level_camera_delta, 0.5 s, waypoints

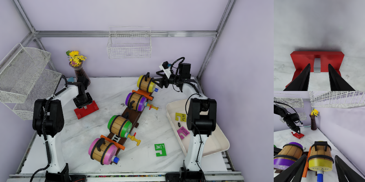R 118 661 661, -86 25 44, 45 1 89, 68. L -348 838 570, -12 97 19, 83 -1 56, 44. Camera 884, 0 77 64, 100 0 0

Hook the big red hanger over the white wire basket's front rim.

R500501500499500500501 L497511497499501501501
